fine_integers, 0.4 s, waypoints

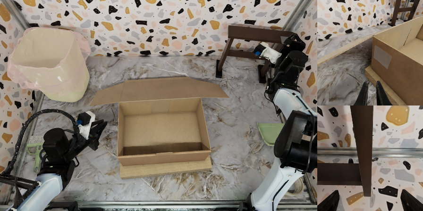R 598 -512 251, 91 -41 -2, 2 -1 100, 88. L 313 212 138, 78 -56 -28, -58 -81 2, 11. Camera -4 -1 850, 48 0 -87, 0 -100 0
59807,-51250,25103,13991,9049,8793,8765,31333,21242,13829,21421,-6757,16024,1054

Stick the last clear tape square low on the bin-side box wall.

59791,-51246,25129,13977,9060,8778,4593,31083,21278,13859,21597,-6626,15662,896
